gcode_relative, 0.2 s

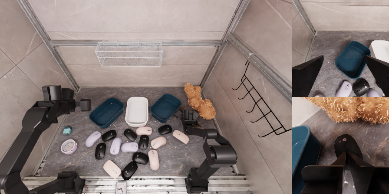R 402 -362 39, 70 -30 -64, -59 -75 -29, 6. L 356 305 283, 76 -1 -65, 0 -100 1, 86. Camera -48 -56 803, 65 -1 -76, -1 -100 0

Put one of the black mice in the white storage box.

T1 G91 G1 X-5.4 Y1.5 Z-0.8 A0.0 B0.2 C0.0 S6.8
